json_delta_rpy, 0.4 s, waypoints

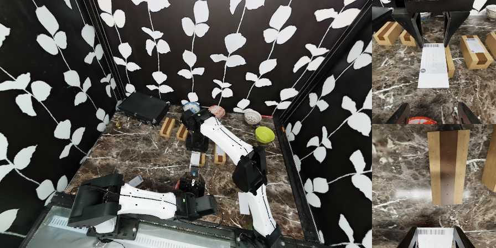R 330 -23 120, -1 -1 -100, -8 -100 1, 40. L 209 -13 113, 90 -7 -43, -8 -100 -1, 59. Camera -61 19 797, 64 2 -77, 7 -100 3

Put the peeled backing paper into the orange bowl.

{"right": {"grip": 0.30}, "left": {"position": {"x": 35.0, "y": -3.2, "z": -0.3}, "rotation": {"roll": 0.5, "pitch": 0.2, "yaw": 0.0}}}
